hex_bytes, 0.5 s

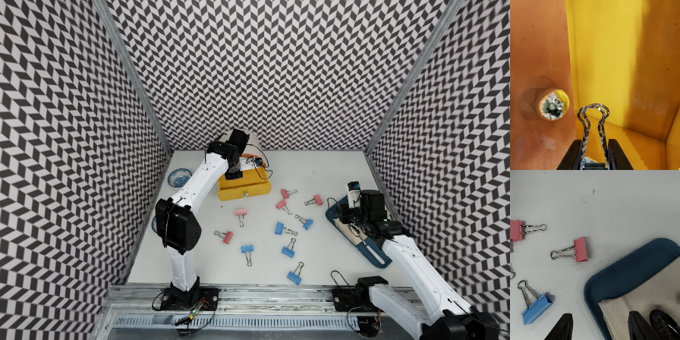R 343 728 395, -7 71 70, 100 0 9, 46. L -95 667 535, -6 89 46, 18 46 -87, 20. Camera 880, -1 78 63, 100 1 0

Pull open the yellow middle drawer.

8008008008008008008157A588C9D27F17F9807F24
